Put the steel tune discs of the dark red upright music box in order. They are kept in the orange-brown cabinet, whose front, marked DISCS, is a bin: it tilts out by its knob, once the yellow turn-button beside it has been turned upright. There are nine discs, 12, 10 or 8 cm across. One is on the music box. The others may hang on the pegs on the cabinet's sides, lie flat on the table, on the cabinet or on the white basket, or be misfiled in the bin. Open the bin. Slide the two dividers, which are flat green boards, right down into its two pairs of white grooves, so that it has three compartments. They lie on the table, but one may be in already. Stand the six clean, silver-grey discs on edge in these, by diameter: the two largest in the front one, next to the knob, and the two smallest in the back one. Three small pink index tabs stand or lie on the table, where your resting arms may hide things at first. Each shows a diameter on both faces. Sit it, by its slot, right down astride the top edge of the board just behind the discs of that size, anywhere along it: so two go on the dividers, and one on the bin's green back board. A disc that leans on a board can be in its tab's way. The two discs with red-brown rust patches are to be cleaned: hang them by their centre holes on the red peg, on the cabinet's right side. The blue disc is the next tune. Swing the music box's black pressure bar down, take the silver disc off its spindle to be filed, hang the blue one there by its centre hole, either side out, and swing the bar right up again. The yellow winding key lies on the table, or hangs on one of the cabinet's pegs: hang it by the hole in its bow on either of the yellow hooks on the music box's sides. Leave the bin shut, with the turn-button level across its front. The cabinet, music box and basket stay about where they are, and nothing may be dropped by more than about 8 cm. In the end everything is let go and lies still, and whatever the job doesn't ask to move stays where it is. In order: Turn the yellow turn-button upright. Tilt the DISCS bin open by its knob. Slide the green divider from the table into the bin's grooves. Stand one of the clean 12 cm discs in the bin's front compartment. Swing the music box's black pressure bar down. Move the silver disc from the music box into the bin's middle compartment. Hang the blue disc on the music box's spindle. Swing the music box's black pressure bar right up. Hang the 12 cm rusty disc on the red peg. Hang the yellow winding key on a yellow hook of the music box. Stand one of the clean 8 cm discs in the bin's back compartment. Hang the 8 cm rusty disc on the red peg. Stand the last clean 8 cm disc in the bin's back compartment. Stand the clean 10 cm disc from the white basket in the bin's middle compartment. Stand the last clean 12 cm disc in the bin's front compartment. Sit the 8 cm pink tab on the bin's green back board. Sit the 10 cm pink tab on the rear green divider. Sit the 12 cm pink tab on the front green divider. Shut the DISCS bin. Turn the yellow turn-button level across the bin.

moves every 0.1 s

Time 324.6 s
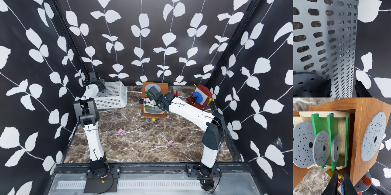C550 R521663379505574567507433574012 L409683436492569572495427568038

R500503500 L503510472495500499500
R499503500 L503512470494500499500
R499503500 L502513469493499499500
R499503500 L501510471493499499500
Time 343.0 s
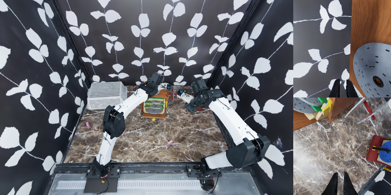C550 R569659364491592538566477571012 L515652413508549587495587451012

L501498499
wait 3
R510500500500504500500 L501503507499500500527
R521500500500508500500 L501507514499501500527
R539500500500514500500 L503514527498501501515
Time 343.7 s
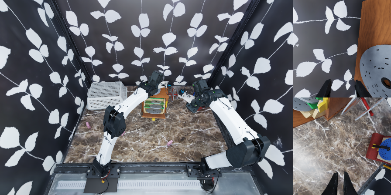C550 R573660364492592538570478568012 L516648415508546588497589454038

R551498500500519501500 L502527536497501502500
R548496498501518501500 L502533538496501502500
R540493497502515501500 L501535531496501502500
R521493495502508501500 L502532517496502502500
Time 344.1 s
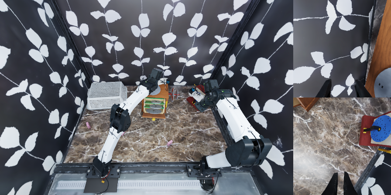C550 R588661365500593538581478554012 L516653427507545589498589455038

R509493496502504501500 L503529507496502502500
R501493496 L504527501497502501500
R500493496 L503530500497501501500
R500493496 L502528493496501502500
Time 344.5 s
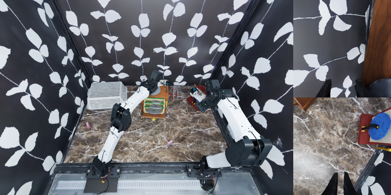C550 R589661365500593538582478553012 L516659428506546588497589454038

R500493496 L501515487
R500494496 L500510481497502500500
R500496497 L498510477496501501500
R500499498 L500510474496502501500
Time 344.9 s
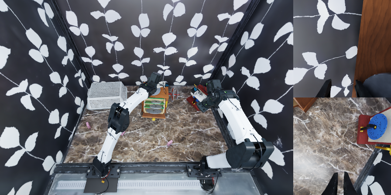C550 R590659364500592540582477552012 L514660426507545589498589455038

L502511473496501501500
L502511473496501501500
L501512473496501501500
L500514473495501501500
